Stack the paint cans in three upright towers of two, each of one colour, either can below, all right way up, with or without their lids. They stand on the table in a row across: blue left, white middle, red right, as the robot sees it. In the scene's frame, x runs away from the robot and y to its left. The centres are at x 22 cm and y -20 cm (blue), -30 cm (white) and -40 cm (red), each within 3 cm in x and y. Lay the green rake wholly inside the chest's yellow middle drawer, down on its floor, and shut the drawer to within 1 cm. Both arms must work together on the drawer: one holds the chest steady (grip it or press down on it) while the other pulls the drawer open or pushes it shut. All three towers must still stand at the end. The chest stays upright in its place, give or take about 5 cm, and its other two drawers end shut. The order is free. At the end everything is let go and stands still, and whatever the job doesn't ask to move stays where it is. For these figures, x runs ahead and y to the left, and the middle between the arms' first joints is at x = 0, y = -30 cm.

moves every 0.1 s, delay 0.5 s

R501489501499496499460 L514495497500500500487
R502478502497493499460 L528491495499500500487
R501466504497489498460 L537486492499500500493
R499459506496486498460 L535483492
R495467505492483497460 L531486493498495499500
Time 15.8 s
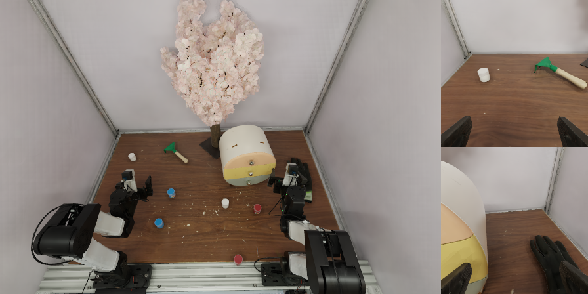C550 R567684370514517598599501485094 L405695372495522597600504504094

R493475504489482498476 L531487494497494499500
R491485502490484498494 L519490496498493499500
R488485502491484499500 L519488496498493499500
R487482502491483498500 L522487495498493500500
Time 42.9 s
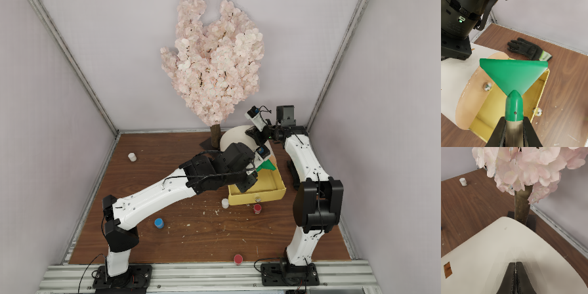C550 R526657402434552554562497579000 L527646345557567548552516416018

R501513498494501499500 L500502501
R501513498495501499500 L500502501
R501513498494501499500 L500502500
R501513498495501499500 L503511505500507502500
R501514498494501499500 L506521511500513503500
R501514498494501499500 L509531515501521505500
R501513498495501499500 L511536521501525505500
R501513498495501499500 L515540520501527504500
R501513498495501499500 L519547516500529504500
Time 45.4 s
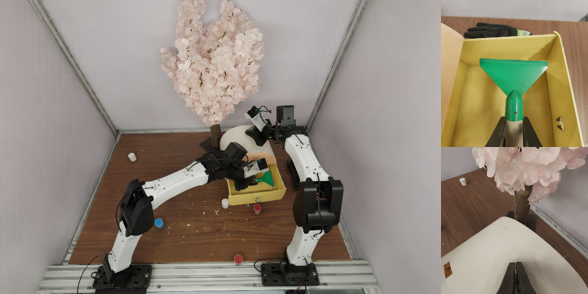C550 R526657402434552554562497579000 L534680355570571511511505401018

R501514498494501499500 L503520501495501500500
R501513498494501499500 L502517501495501500500
R501513498494501499500 L501515500496501500500
R501513498495501499500 L501512501497500500500
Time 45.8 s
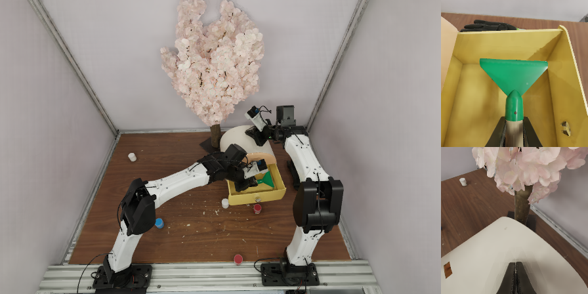C550 R526657402434552554562497579000 L534683355570570509512502401018

R501513498495501499500 L501511501497500500500
R501513498495501499500 L500512500497500501500
R501513498494501499500 L499512500497500501500
R501514498494501499500 L499510500
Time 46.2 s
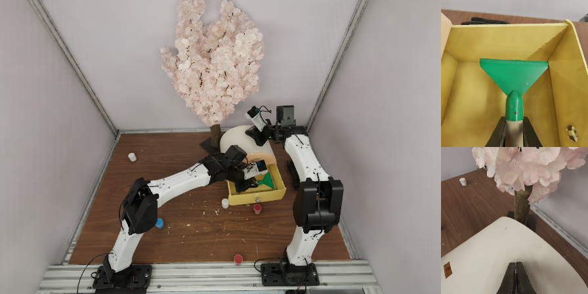C550 R526657402434552554562497579000 L535686355571570508511500401018

R501513498495501499500 L500506500
R501513498495501499500
R501514498494501499500 L501498500
R501513498494501499500 L501497500
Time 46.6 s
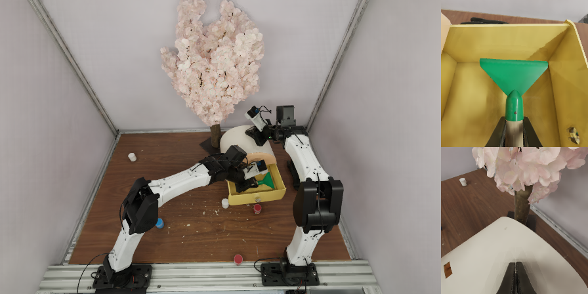C550 R526657402434552554562497579000 L535687356571570507511498401018

R501513498495501499500 L500498500
R501513498495501499500 L500498500
R501514498494501499500 L500498500
R501513498494501499500
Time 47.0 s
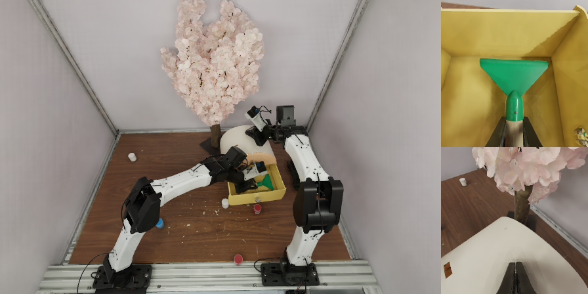C550 R526657402434552554562497579000 L535689356570571506511497401018

R501513498495501499500 L500498500
R501513498495501499500 L500498500
R501513498495501499500 L500498500
R501513498495501499500 L500498500500500500516
R501514498494501499500 L500498500500500500517
R501513498495501499500 L500498500500500500510
R501513498495501499500 L500498500
R501514498494501499500
R501514498494501499500
R501513498494501499500 L498480499505500501500
R501513498495501499500 L496462497510500502500
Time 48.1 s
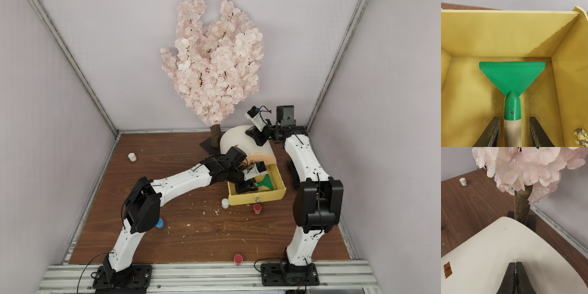C550 R526657402434552554562497579000 L535689356570571506511497401034

R501513498495501499500 L493441496515500503500
R501513498495501499500 L490424495520499504500
R501513498495501499500 L490427482520493501500
R501513498494501499500 L489441472518487498500
R501514498494501499500 L488469466512481495500
R501513498495501499500 L492488472509476492500
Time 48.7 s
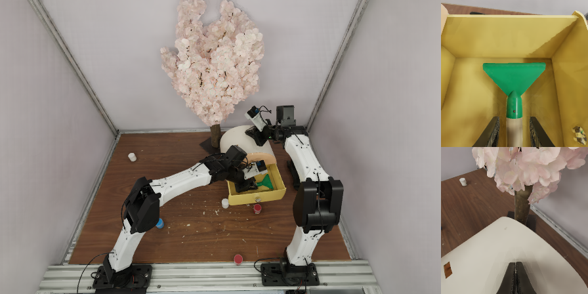C550 R526657402434552554562497579000 L534685357569572509512501401034

R501514498495501499500 L495497481507472489500
R501513498494501499500 L497495486507470487500
R501514498494501499500 L497489487508470484500
R501513498494501499500 L495483488509469481500
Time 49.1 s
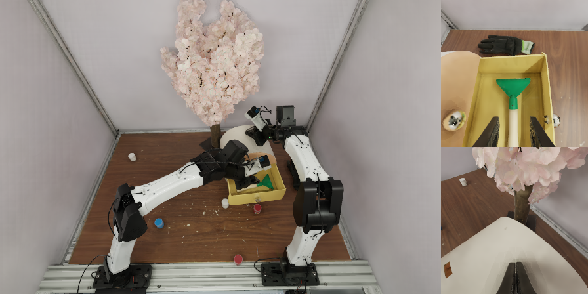C550 R526657402434552554562497579000 L532665348569568525518517403034

R501513498495501499500 L493483489510469480500
R501513498495501499500 L491486491509469481500
R501513498494501499500 L489490493509468481500
R501514498494501499500 L487494494509468481500
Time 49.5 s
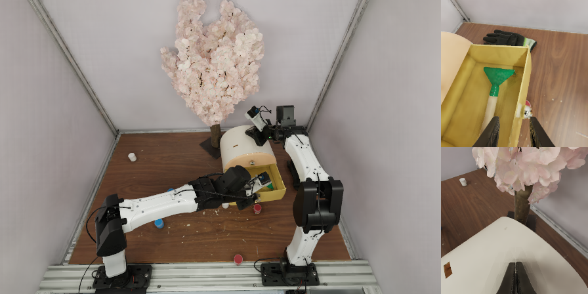C550 R526657402434552554562497579000 L532671337565564541538520410034

R501514498494501499500 L485501496509468482500
R501513498495501499500 L484508498508468483500
R501513498494501499500 L483521502508468485500
R501513498495501499500 L481531503508469486500
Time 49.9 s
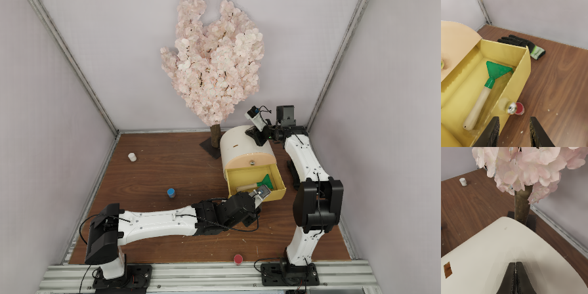C550 R526657402434552554562497579000 L532671330560552560561519423034

R501513498495501499500 L479538508508469487500
R501513498494501499500 L478539511508469487500
R501513498494501499500 L478527525507472489500
R501513498495501499500 L478515535506474492500
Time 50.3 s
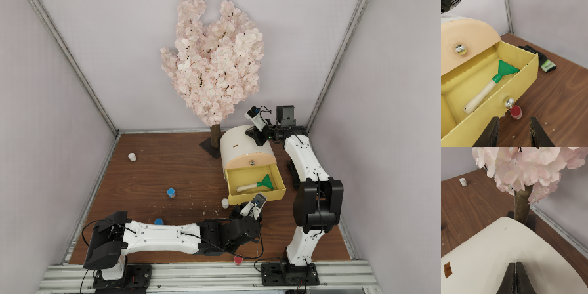C550 R526657402434552554562497579000 L530672326550538578580512442034

R501513498495501499500 L481501541505478494500
R501513498494501499500 L484493547505479496500
R501513498494501499500 L484495546504481499500
R501513498495501499500 L484501543503483502500
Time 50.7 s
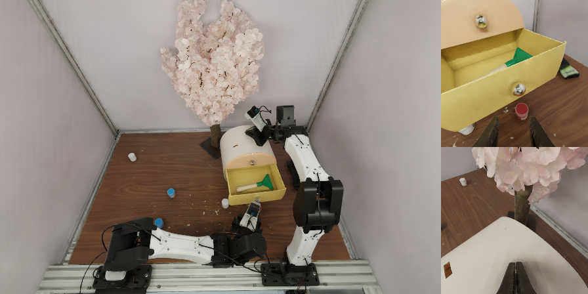C550 R526657402434552554562497579000 L527686329532530590593507464034

R501513498495501499500 L482505542503483504500
R501513498494501499500 L482505542502483505500
R501513498494501499500 L482505540502484506500
R501514498494501499500 L482505535502485506500
